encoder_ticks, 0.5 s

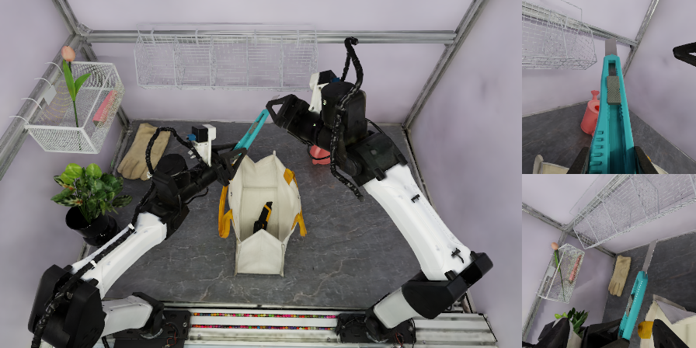R joints 34 91 109 -37 -7 51, 379 -29 441, 72 62 -32, 19 -61 -77, 66. L joints -24 74 48 26 23 -19, 361 72 326, 69 -73 1, -69 -65 33, 33. Camera -106 6 921, 55 1 -83, 2 -100 0
2437,3083,3287,1625,1971,2628,66,1775,2884,2596,2349,2305,1828,33

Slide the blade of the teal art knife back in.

2437,3113,3303,1654,1964,2629,66,1765,2877,2611,2415,2296,1828,0
